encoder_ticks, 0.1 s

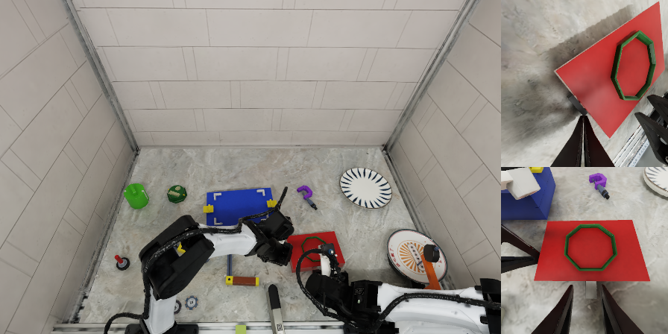R joints 69 60 18 -21 40 54, 173 -157 49, 72 9 -69, 11 -99 -1, 36. L joints -51 108 61 -16 15 -31, 219 -57 26, 5 -51 -86, -44 -79 44, 0. Camera -122 66 886, 65 -1 -76, -1 -100 1
2836,2736,2250,1808,2503,2658,36,1466,3282,2746,1867,2224,1697,0

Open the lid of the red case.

2814,2763,2222,1859,2482,2638,35,1464,3296,2750,1876,2218,1683,0
